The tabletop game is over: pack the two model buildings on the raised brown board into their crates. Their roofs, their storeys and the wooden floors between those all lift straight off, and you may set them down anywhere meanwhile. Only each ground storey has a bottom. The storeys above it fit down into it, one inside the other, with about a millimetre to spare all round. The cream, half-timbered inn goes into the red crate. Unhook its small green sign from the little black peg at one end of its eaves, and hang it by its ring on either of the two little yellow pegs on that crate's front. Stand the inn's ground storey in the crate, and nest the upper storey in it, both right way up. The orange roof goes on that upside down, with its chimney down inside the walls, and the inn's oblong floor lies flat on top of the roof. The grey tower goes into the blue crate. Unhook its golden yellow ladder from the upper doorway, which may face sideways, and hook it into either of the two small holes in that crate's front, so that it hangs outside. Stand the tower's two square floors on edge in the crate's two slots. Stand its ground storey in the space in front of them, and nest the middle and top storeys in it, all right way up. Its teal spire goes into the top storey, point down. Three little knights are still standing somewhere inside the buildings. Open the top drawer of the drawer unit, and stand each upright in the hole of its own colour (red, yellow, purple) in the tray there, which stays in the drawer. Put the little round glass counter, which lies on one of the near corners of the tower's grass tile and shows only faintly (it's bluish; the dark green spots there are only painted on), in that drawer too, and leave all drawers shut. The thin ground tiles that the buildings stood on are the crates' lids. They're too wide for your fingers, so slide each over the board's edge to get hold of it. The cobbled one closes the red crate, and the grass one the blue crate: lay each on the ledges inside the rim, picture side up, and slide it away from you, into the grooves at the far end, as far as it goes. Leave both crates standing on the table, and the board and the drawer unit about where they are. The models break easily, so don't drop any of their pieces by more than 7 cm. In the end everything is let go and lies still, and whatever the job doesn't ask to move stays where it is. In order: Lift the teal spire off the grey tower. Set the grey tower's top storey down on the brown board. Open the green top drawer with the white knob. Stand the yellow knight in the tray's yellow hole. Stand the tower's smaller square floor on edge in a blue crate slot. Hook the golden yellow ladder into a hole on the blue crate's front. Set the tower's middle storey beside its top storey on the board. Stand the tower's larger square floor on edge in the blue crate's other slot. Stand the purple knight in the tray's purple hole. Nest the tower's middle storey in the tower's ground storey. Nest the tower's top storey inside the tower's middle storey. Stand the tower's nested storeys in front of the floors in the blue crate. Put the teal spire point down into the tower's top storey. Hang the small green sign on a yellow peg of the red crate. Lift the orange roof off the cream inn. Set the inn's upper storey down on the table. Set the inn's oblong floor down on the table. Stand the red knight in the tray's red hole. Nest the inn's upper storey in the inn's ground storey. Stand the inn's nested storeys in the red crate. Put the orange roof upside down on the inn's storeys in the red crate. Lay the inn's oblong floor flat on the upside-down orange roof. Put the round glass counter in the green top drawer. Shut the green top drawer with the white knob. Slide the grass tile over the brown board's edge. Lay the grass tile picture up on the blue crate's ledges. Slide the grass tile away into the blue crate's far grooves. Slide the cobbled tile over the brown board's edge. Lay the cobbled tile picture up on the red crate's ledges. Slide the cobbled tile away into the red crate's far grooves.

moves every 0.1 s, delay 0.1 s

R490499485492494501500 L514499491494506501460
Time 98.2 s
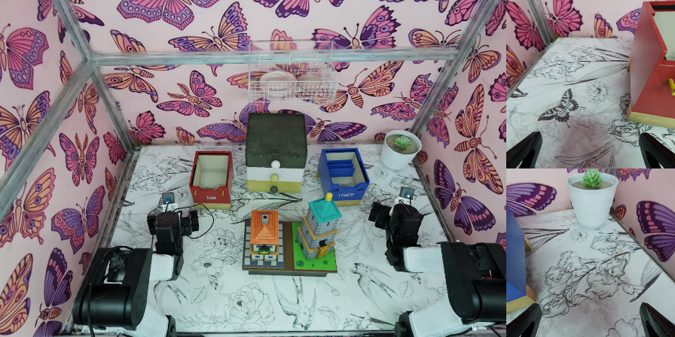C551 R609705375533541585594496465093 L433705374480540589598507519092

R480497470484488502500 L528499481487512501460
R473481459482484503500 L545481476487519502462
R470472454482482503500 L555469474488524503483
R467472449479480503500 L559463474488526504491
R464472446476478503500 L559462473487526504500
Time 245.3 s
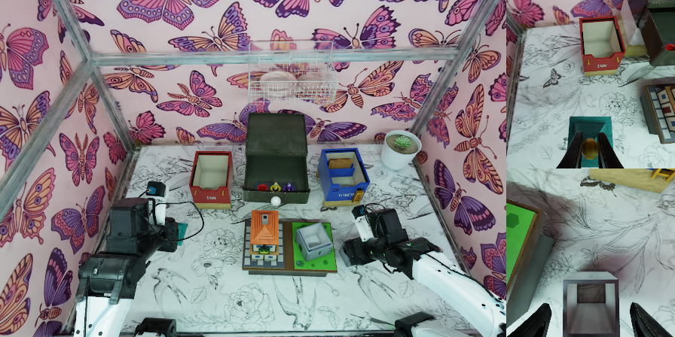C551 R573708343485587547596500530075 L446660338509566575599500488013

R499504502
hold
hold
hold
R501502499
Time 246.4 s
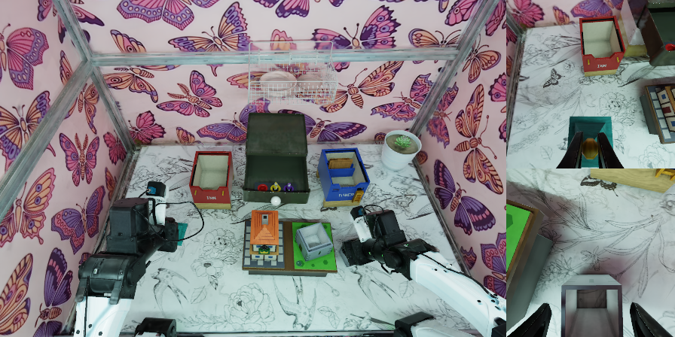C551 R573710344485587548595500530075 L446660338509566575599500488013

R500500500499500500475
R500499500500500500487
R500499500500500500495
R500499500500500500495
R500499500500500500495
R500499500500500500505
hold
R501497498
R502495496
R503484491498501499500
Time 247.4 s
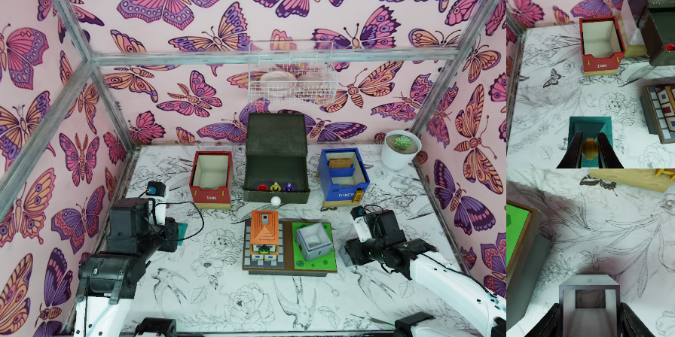C551 R573710344485587547596500530055 L446660338509566575599500488013

R504473487496501498500
R501450489496501498500
R498433492497501497500
R498425493497502497500
R499426491497503496500
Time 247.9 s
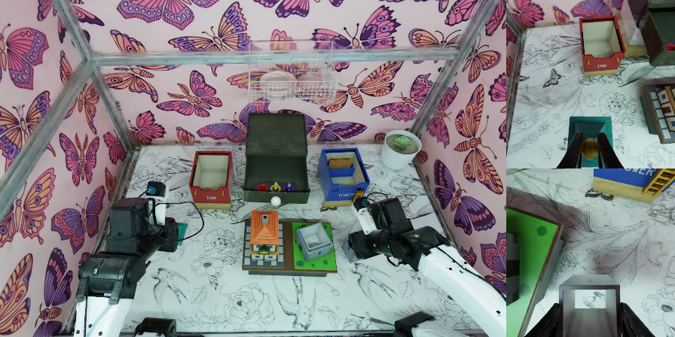C551 R571693342486588546595500530055 L446660338509566575599500488013

R499436490495505494500
R497443490494506493500
R483456491493506490500
R471465492494507489500
R461481493493505488500
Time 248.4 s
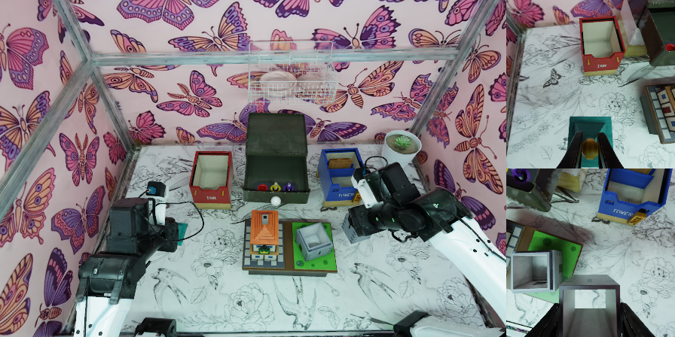C551 R563665343490589545595496530055 L446660338509566575599500488013

R461492495494505488500
R470498497496505490500
R475499498498504492500
R481502501500504495500
R481505504501503497500
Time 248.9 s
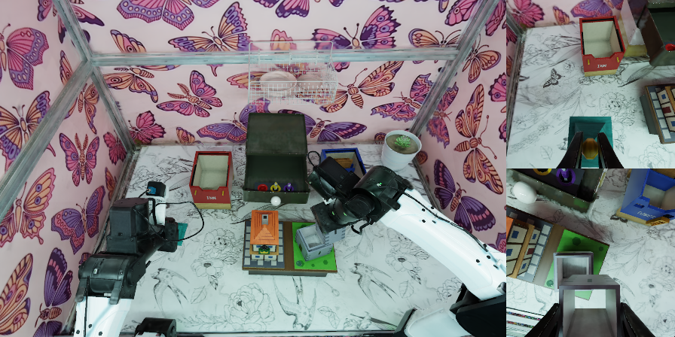C551 R544663341499593538594488533055 L446660338509566575599500488013

R487512506501502497500
R490516508502502498500
R496515507502502499500
R500516504501501498500
R501510503
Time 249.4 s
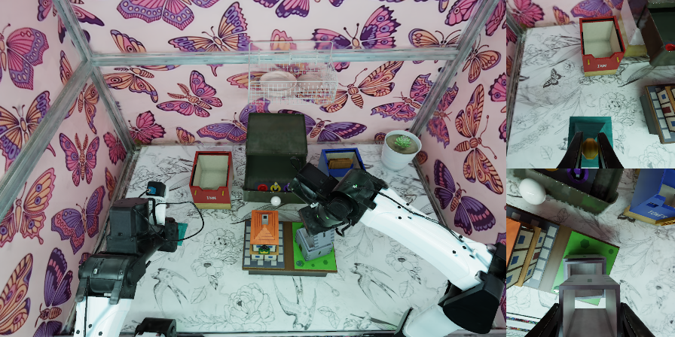C551 R539669342501593536594486532055 L446660338509566575599500488013

R501505503
R501501503
R502501503
R502501502
R503501502
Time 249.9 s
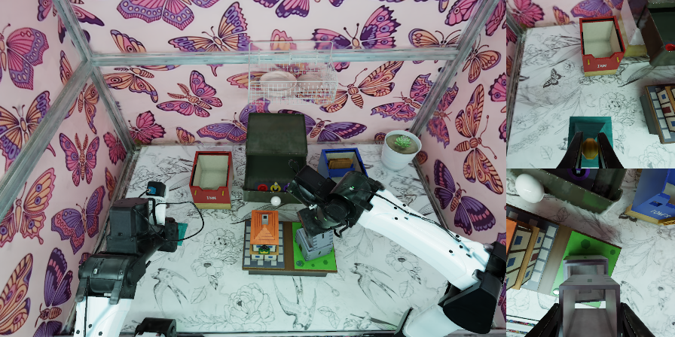C551 R538670342501593536594486532055 L446660338509566575599500488013

R503501502
R502500502
R501499501
hold
hold
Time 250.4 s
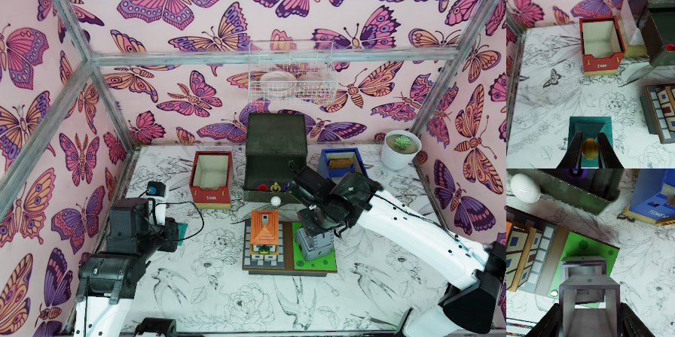C551 R539671343503593537594485531055 L446660338509566575599500488013

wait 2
R495501502500501500500
R491503505
R488504507
R486503508
R485502508501501502500
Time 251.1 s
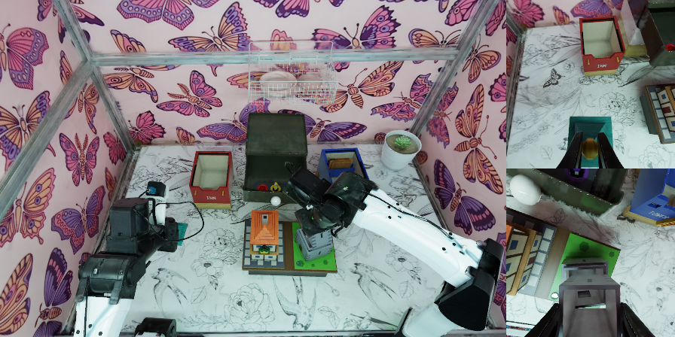C551 R538672344504593537594483531055 L446660338509566575599500488013

R485503508502501503500
R489503507503501506500
R492503506503500508500
R495503505504500510500
R497498503506500512500
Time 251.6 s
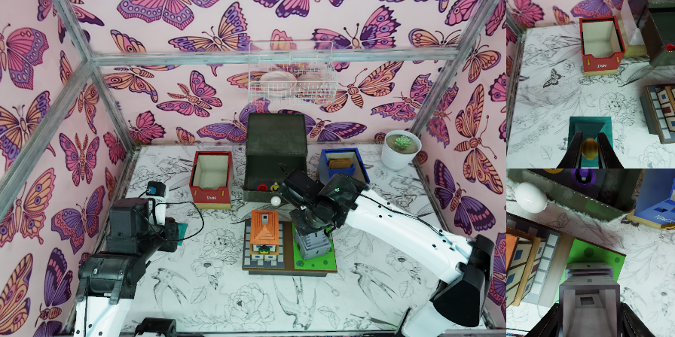C551 R535675345503592539594484530055 L446660338509566575599500488013

R496497502506499513500
R496496502505499513500
R497496502505498514500
R497497502505498514500
R499499501505498512500
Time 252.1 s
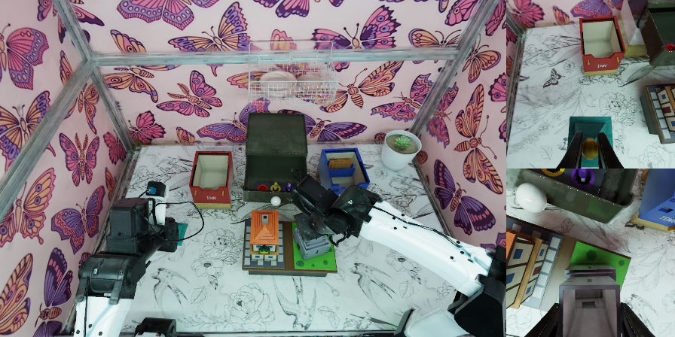C551 R536677344494590544595492529055 L446660338509566575599500488013

R499499501505498511500
R501501500503499508500
R503503499502499506500
R501500500501499505500
R500498501501499504500
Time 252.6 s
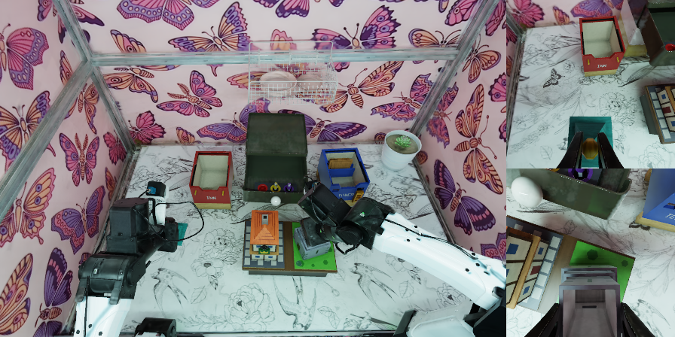C551 R538680343488587547596497529055 L446660338509566575599500488013

R499495501500499503500
R499495501500499503500
R499495501500499503500
R499495501500499503500
R499495501500499503500
R498495501
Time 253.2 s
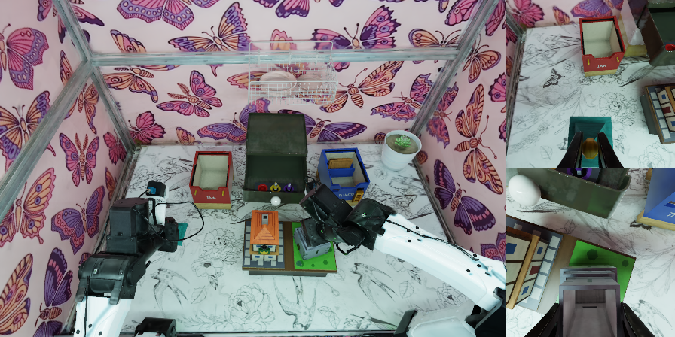C551 R538680343487588547596498529055 L446660338509566575599500488013

R498496501
R498497501
R499498501
R499498501
R499498501
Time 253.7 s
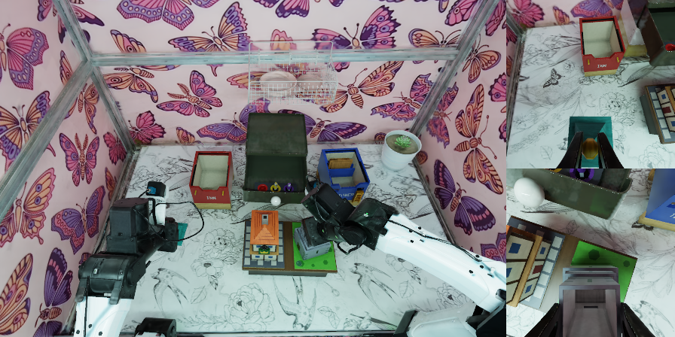C551 R538679343485587546595500530055 L446660338509566575599500488013

R499498501
R499498501
R499498501
R499498501
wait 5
R499507502501500501500
R497513503502500502500
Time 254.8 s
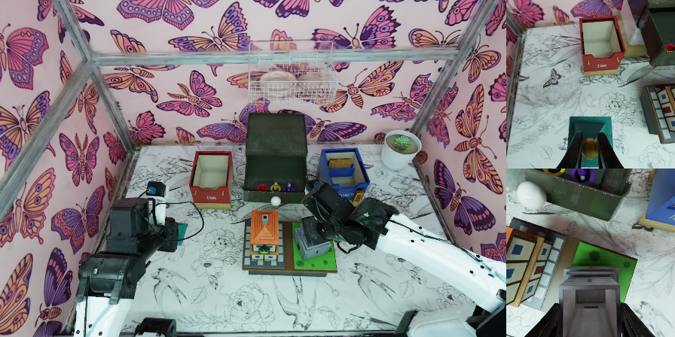C551 R538679343485587547595500530055 L446660338509566575599500488013

R498519502
R499523500500500500500
R501521499500500499500
R502519498499500498500
R502515498
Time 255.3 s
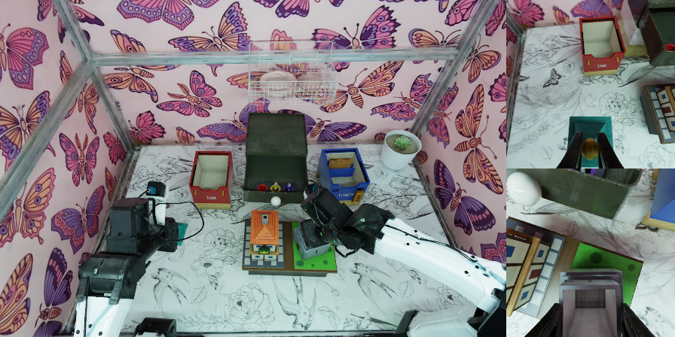C551 R537684344484586548595501530055 L446660338509566575599500488013

R503511498
R503509498499500498518
R503509498499500498518
R503510497499500498512
R504511496498500497500
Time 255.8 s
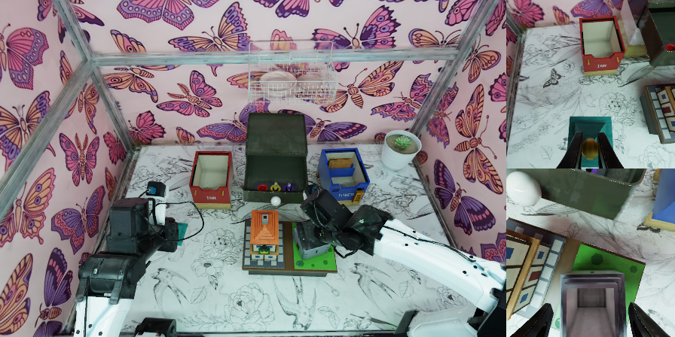C551 R537684344483586549595502530072 L446660338509566575599500488013

R505509496498500497500
R503506498
R506497494496499497500
R509489491494497495500
R516484494490497495500
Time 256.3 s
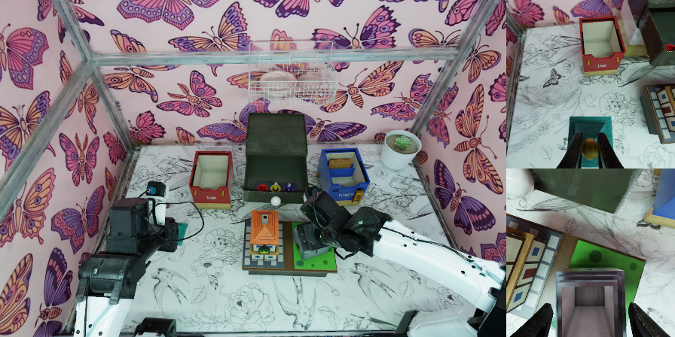C551 R538686343485587547595500530072 L446660338509566575599500488013

R520480499487497496500
R520486505488499497460
R516493505489499497460
R508501500491498497478
R502503497493498498500
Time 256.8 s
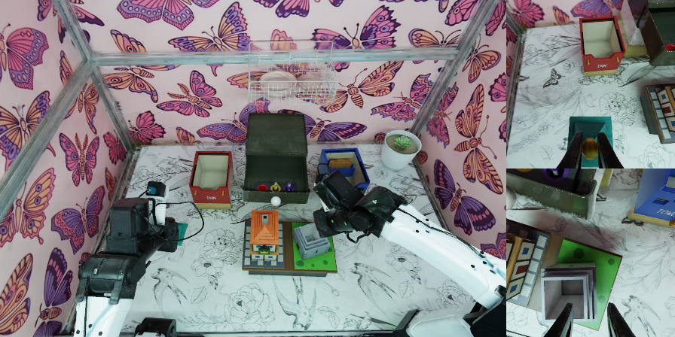C551 R545679346488591540596500528032 L446660338509566575599500488013

R499502496495498499500
R498501498497498500500
R497500499497498500500
R497500500
R497500500
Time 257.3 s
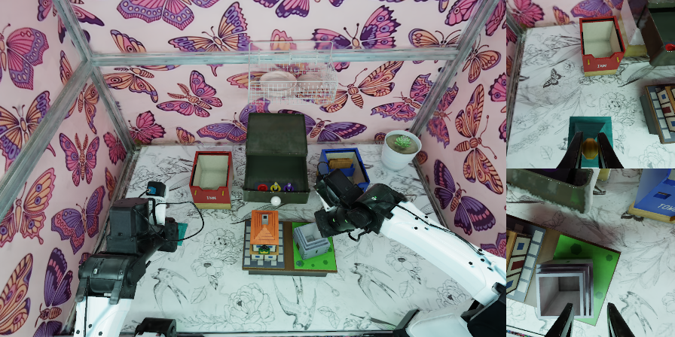C551 R546679346489592537596500529032 L446660338509566575599500488013

hold
hold
hold
hold
hold
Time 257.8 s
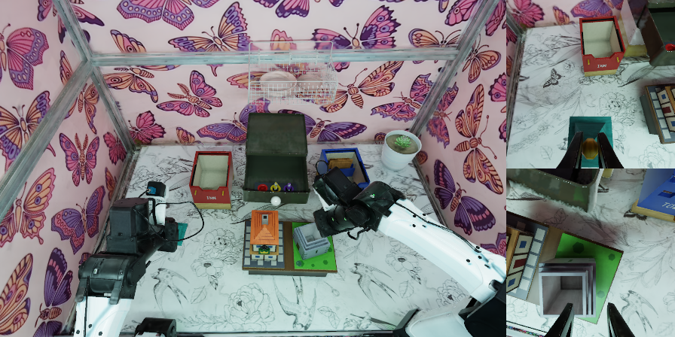C551 R545679345488593535595500530032 L446660338509566575599500488013

R497510505502501502500
R494519509504501503500
R495528508503501503500
R497530505
R499524504501501501500
R500519502
